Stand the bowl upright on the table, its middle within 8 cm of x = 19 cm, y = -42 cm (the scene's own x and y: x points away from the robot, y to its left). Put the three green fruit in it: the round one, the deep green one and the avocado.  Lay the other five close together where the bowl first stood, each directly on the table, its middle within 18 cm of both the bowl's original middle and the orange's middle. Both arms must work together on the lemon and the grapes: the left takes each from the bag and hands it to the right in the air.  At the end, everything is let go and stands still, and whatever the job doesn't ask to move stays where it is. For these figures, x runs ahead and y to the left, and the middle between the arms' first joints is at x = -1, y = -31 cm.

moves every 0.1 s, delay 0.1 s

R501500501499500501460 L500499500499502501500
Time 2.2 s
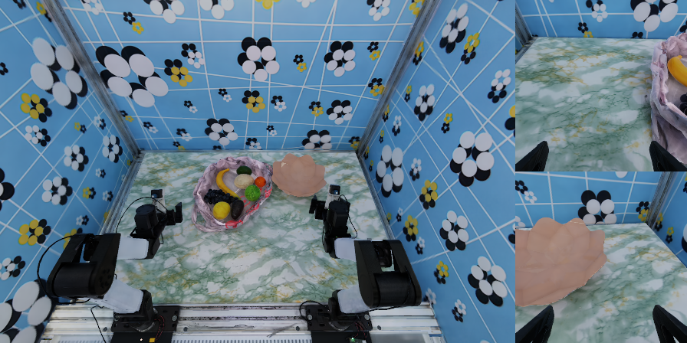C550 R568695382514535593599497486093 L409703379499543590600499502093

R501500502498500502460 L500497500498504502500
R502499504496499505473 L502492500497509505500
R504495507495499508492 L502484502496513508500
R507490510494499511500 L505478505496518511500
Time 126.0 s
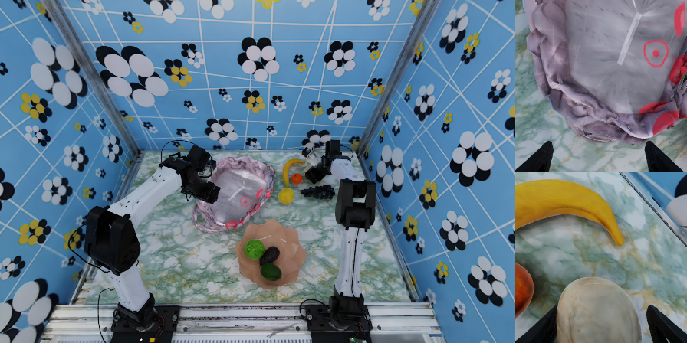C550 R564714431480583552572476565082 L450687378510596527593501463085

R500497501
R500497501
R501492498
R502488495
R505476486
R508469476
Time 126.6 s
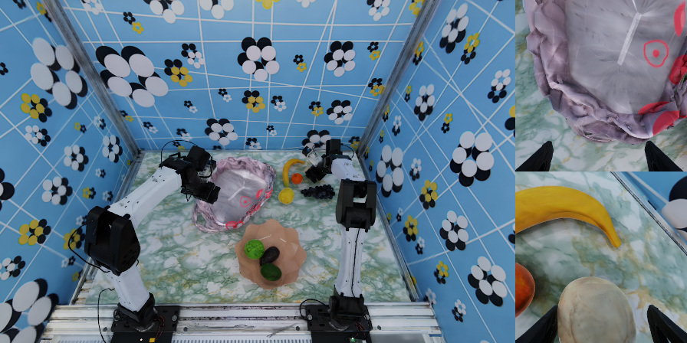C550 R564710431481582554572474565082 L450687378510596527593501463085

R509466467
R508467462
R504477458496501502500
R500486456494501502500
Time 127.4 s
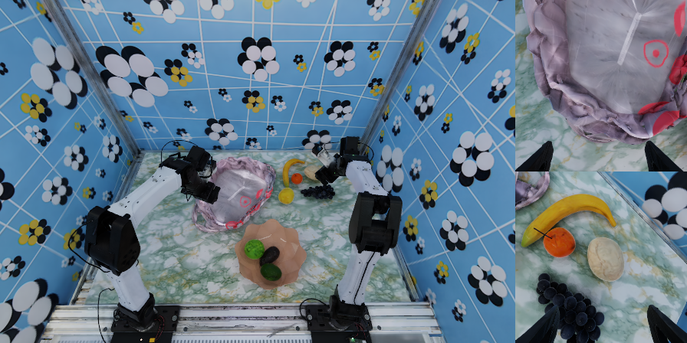C550 R568689409483582555574474562082 L450687378510596527593501463085

R499505455493508503500
R500506455493508503500
R500505456493508502500
R500507455493508502500
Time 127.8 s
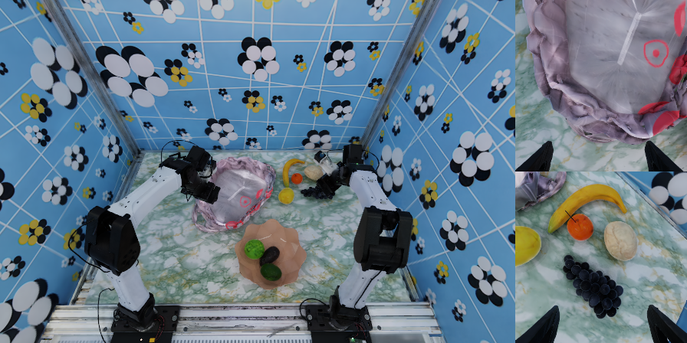C550 R567686395484583554578477558082 L450687378510596527593501463085

R500507455492509502500
R500509456492509502500
R501511467492507502500
R501512471492506502500
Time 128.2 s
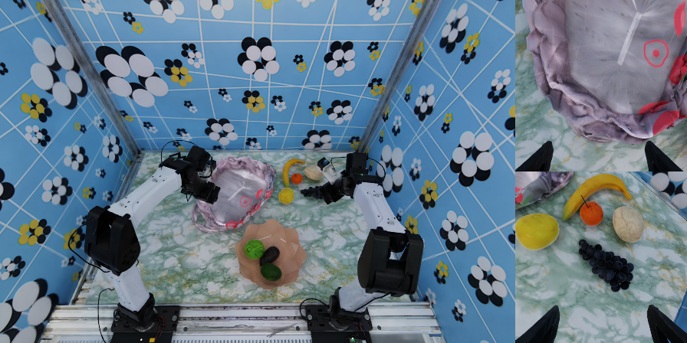C550 R566683383486583554582479553082 L450687378510596527593501463085

R501514474492505501500
R501515472492505501500
R501514475492505501500
R501513481493504501500
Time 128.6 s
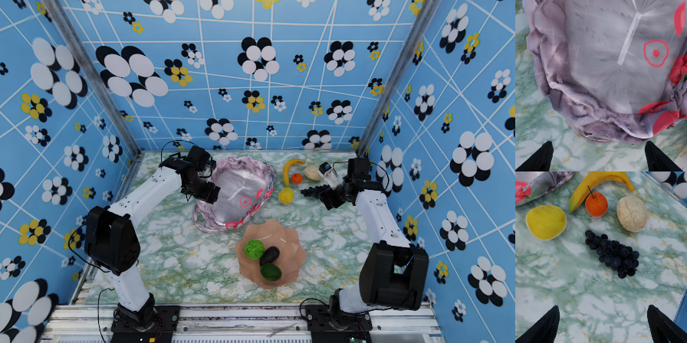C550 R566682377487584553584480551082 L450687378510596527593501463085

R501515484493504501500
R501516484492504501500
R501516483492504501500
R501514484493504501500
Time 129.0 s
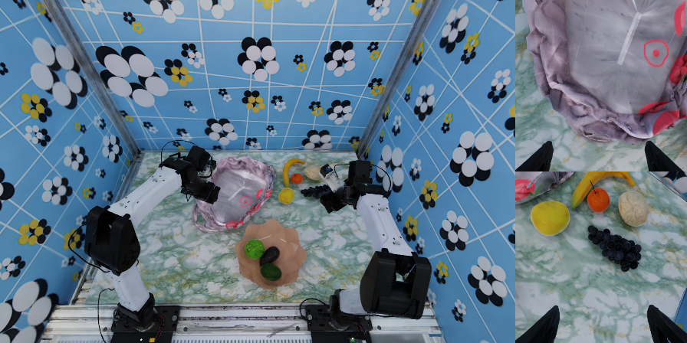C550 R566682374488584553585481549082 L450687378510596527593501463085

R501515483493503501500
R501515485493503501500
R501515488493503501500
R501516491494502501500
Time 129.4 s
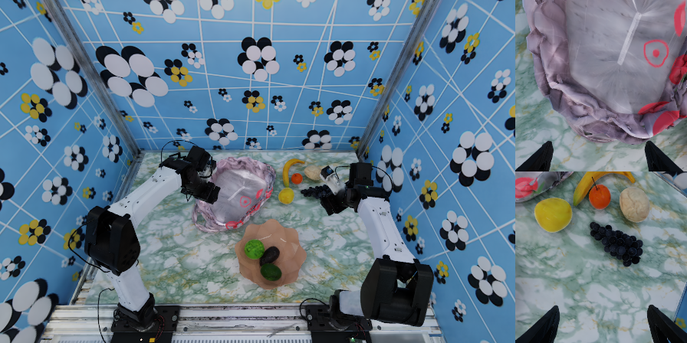C550 R566681372488584552586482548082 L450687378510596527593501463085

R501516492494502501500
R501516493494502500500
R501515494494502500500
R501513494495502500500
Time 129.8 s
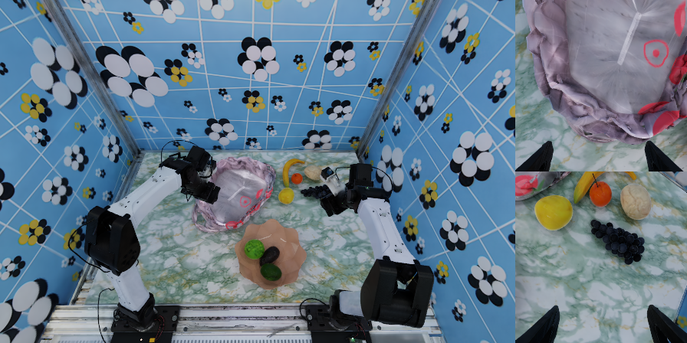C550 R566682371489585551586483548082 L450687378510596527593501463085

R500511496496501500500
R500508498497500500500
R500505500
R499503500
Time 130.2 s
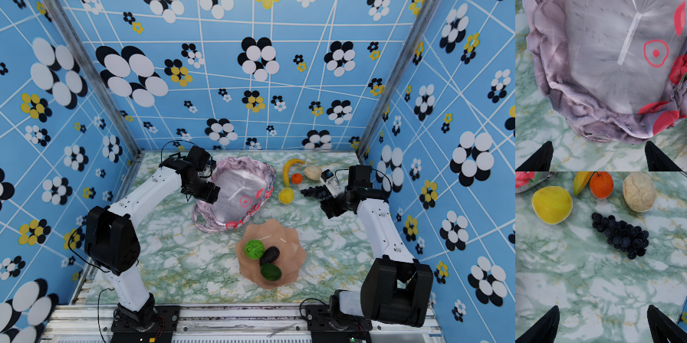C550 R567685370489587548587484547082 L450687378510596527593501463085

hold
hold
hold
hold
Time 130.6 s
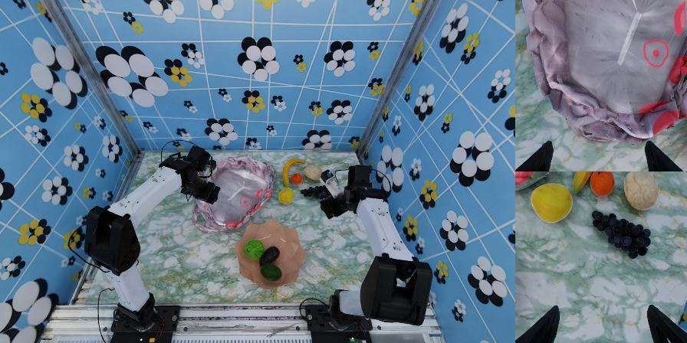C550 R567685370489587548587484547082 L450687378510596527593501463085

hold
hold
hold
hold
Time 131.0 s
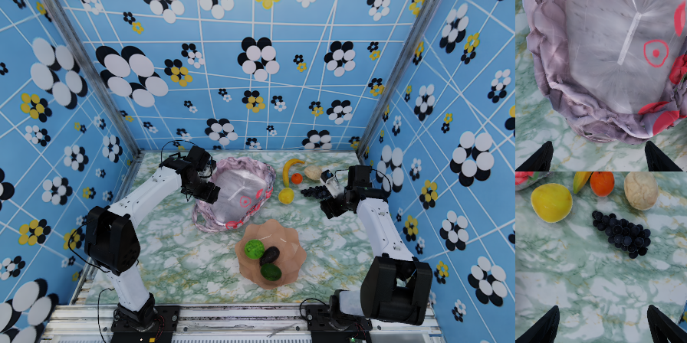C550 R567685370489587548587484547082 L450687378510596527593501463085

hold
hold
hold
hold
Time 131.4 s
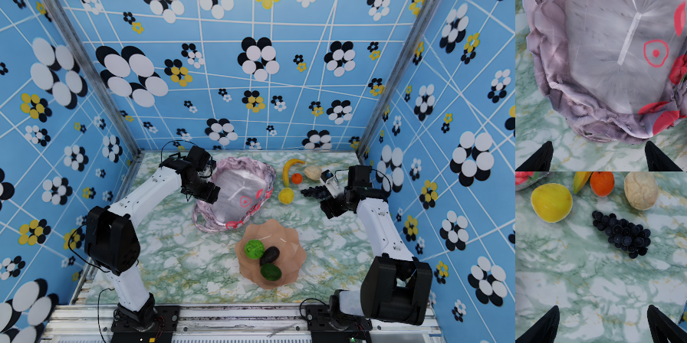C550 R567685370489587548587484547082 L450687378510596527593501463085

hold
hold
hold
hold
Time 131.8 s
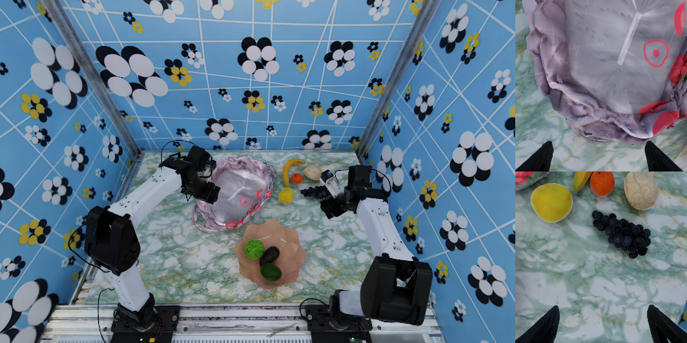C550 R567685370489587548587484547082 L450687378510596527593501463085

done
